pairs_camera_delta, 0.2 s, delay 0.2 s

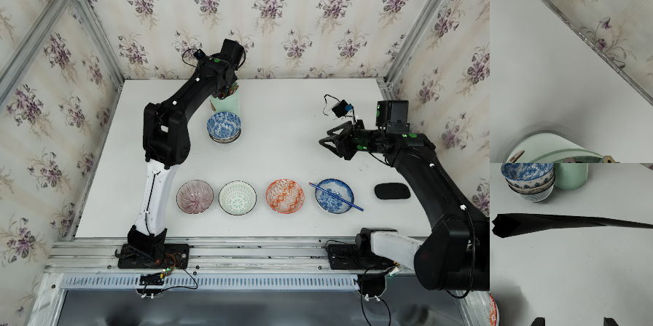R 238 -73 781, -61 -14 78, 65 -64 40, 37. L -100 -282 959, -24 -18 96, 75 -66 6, 5. Camera 818, -1 -52 -85

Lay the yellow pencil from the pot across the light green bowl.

R: position x=+0 y=+0 z=+0 grip=+1 | L: position x=+0 y=+2 z=+0 grip=-5
